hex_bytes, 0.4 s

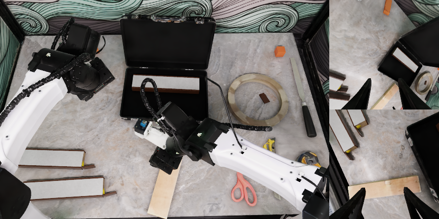R -11 729 232, -43 89 13, 41 7 91, 77. L -182 643 406, 7 90 42, 79 -31 53, 54. Camera 840, 0 89 45, 100 0 0

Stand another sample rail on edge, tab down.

9AB5F494B8A985067B2A88B97467AB7D97834596B2
